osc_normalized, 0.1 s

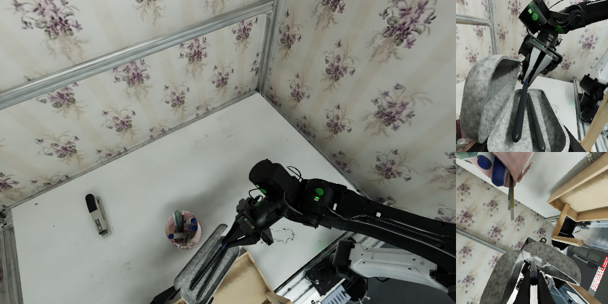R 215 -40 227, 1 89 -46, -85 -24 -47, 9. L 170 69 223, 31 -95 1, -95 -31 4, 65. Camera 151 1 757, 44 -28 -86, -54 -84 0

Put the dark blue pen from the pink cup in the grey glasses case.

[-0.004, 0.003, 0.002, -0.004, 0.001, 0.000, 0.55, 0.000, 0.000, 0.000, 0.000, 0.000, 0.000, 0.48]
